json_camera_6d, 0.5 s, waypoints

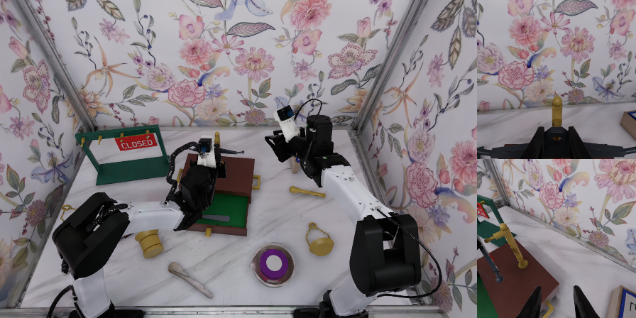R 103 -68 855, -58 -33 75, 79 -47 40, 32. L -76 -35 860, 12 -78 61, 99 7 -10, 24. Camera 865, 0 -64 -77
{"right": {"position": [0.103, -0.068, 0.855], "rotation": [-0.221, -0.815, -0.535, 0.785, -0.474, 0.398], "gripper": 0.032}, "left": {"position": [-0.076, -0.035, 0.860], "rotation": [-0.032, -0.620, -0.784, 0.992, 0.073, -0.098], "gripper": 0.024}}

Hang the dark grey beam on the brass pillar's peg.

{"right": {"position": [0.103, -0.068, 0.854], "rotation": [-0.212, -0.816, -0.537, 0.783, -0.471, 0.407], "gripper": 0.032}, "left": {"position": [-0.074, -0.030, 0.870], "rotation": [-0.005, -0.635, -0.773, 0.994, 0.085, -0.076], "gripper": 0.000}}
